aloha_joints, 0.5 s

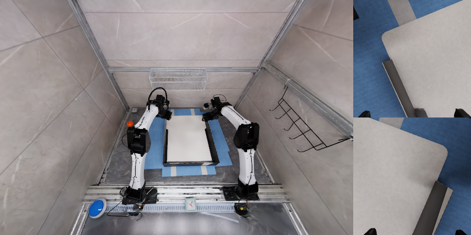R joints 9 133 119 -56 -9 -10, 527 -193 93, 32 22 -92, 37 -93 -10, 76. L joints -12 131 125 -61 10 8, 523 161 136, 35 -23 -91, -40 -91 8, 76. Camera -42 90 799, 64 -2 -77, -3 -100 0
[-0.205, 2.288, 2.185, -1.059, 0.174, 0.146, 0.82, 0.163, 2.317, 2.084, -0.975, -0.164, -0.178, 0.82]

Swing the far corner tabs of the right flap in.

[-0.205, 2.288, 2.185, -1.059, 0.174, 0.146, 0.83, 0.282, 2.364, 2.024, -0.858, -0.123, -0.459, 0.82]
